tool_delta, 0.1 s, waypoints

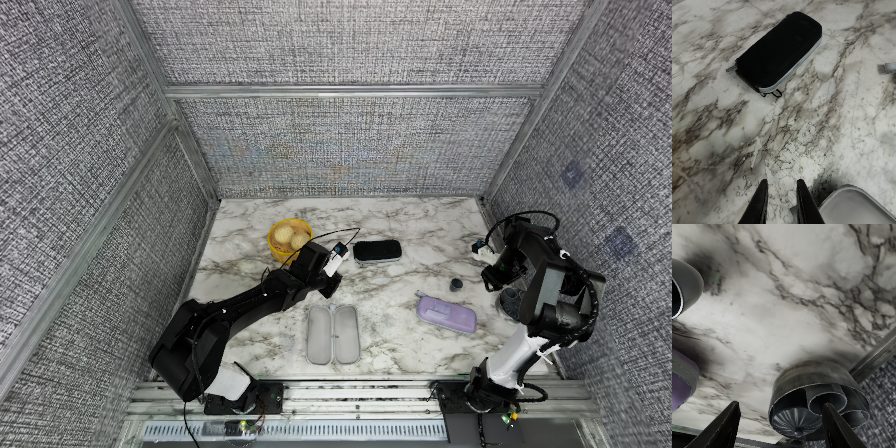R 492 816 422, 8 100 -5, 89 -5 46, 56. L -4 779 434, 50 71 50, 71 0 -71, 20. Camera 905, 0 77 63, 100 1 0

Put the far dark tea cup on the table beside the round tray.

R467549514505507500501 L500501500500500501501
